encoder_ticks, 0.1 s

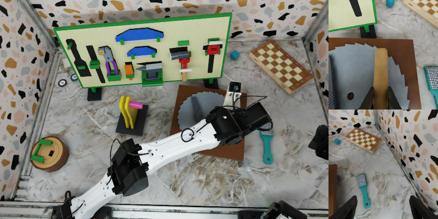R joints -33 42 58 -56 -6 -5, 199 -412 273, 70 -32 -64, -41 -91 0, 79. L joints -65 142 136 -57 -35 -48, 330 -175 135, 68 -10 -73, -14 -99 1, 19. Camera -13 -21 860, 44 7 -90, 3 -100 -6
1673,2522,2710,1406,1977,1986,79,1309,3666,3598,1399,1655,1500,19

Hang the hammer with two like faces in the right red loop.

1673,2522,2710,1406,1977,1986,79,1308,3664,3615,1375,1649,1495,0
